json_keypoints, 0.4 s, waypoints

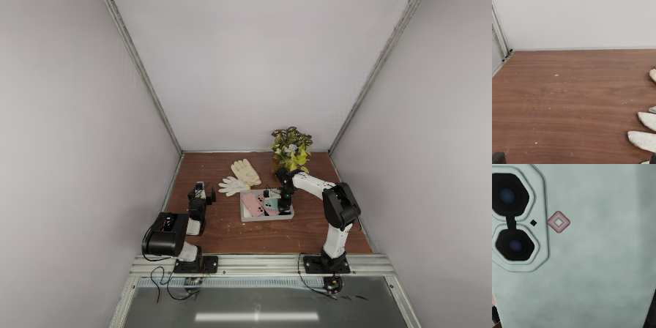R 293 -126 44, -9 14 -99, 99 -11 -11, 74. L 354 312 112, 98 10 -20, 8 -99 -8, 94. Camera -132 59 893, 65 1 -76, 0 -100 -1
{"right": {"points": [303.7, -143.3, 161.9, 246.1, -120.8, 48.8, 339.1, -131.5, 38.5]}, "left": {"points": [236.7, 300.0, 135.6, 358.6, 254.8, 107.7, 349.1, 368.4, 116.4]}}

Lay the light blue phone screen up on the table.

{"right": {"points": [303.2, -145.8, 218.5, 248.1, -101.5, 114.4, 321.4, -112.0, 98.7]}, "left": {"points": [218.1, 295.0, 167.1, 317.8, 211.2, 140.1, 341.6, 322.3, 126.2]}}
